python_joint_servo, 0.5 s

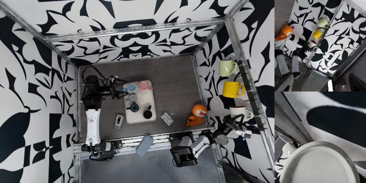R joints -75 51 21 57 -29 88, 157 -563 362, 67 -62 41, 10 -47 -87, 83. L joints -5 105 112 -40 80 -85, 391 98 409, 4 -99 -9, 49 -6 87, 94. Camera 232 55 1088, 19 -3 -98, -12 -99 1
right.servo_j([-1.303, 0.888, 0.371, 0.999, -0.499, 1.545])
right.gripper.move(0.083)
left.servo_j([-0.087, 1.832, 1.955, -0.706, 1.402, -1.483])
left.gripper.move(0.094)

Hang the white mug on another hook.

right.servo_j([-1.298, 0.880, 0.373, 0.975, -0.487, 1.536])
right.gripper.move(0.094)
